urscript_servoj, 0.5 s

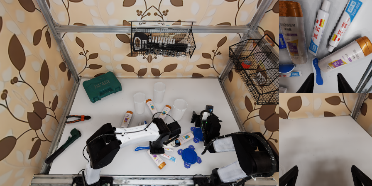R joints 4 88 16 53 12 4, 368 -310 79, 93 -13 -34, -14 -99 0, 94. L joints -65 110 84 -64 -3 23, 162 -12 67, 3 3 -100, -100 -5 -4, 40. Camera -119 61 887, 63 1 -78, 0 -100 -1
servoj([0.0730, 1.5422, 0.2720, 0.9230, 0.2075, 0.0722]) # right
rq_move(0) # right
servoj([-1.1356, 1.9274, 1.4665, -1.1231, -0.0465, 0.3960]) # left
rq_move(148) # left

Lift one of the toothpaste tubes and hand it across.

servoj([-1.2281, 2.0801, 1.6727, -1.1717, -0.0106, 0.5670]) # left
rq_move(150) # left
